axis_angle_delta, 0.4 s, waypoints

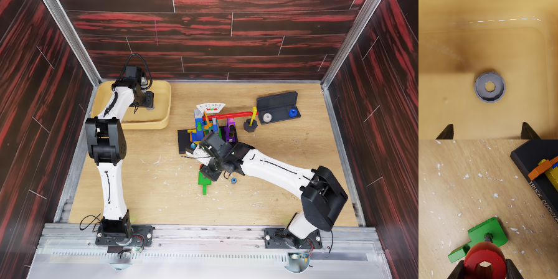R 224 13 121, 21 42 -88, 88 -47 -1, 36. L 557 296 78, 43 1 -90, -2 -100 -2, 60. Camera -137 -15 981, 49 2 -87, 2 -100 -1

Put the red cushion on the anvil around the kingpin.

right position: 0.2 0.2 -1.4; rotation: 0.29 -0.69 -0.66 1.5; gripper: 0.0
left position: 0.7 -0.2 -1.2; rotation: -0.72 -0.21 -0.66 1.5; gripper: 6.0
